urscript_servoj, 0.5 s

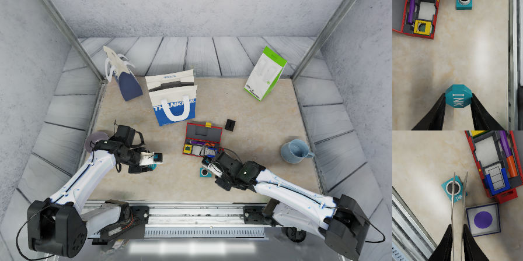R joints 53 72 42 -43 -1 -6, 151 -103 67, 16 24 -96, 85 -53 1, 18. L joints -10 76 45 -56 25 80, 198 202 79, 0 -43 -90, -100 0 -1, 40. Camera 0 0 850, 43 0 -90, 0 -100 0
servoj([0.9252, 1.2628, 0.7286, -0.7509, -0.0230, -0.1098]) # right
rq_move(204) # right
servoj([-0.1695, 1.3182, 0.7931, -0.9772, 0.4342, 1.3950]) # left
rq_move(144) # left

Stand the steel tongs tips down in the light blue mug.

servoj([0.7374, 1.2945, 0.9198, -1.1330, 0.0178, -0.3714]) # right
rq_move(208) # right
servoj([-0.2410, 1.3186, 0.7969, -0.9529, 0.4041, 1.3126]) # left
rq_move(255) # left
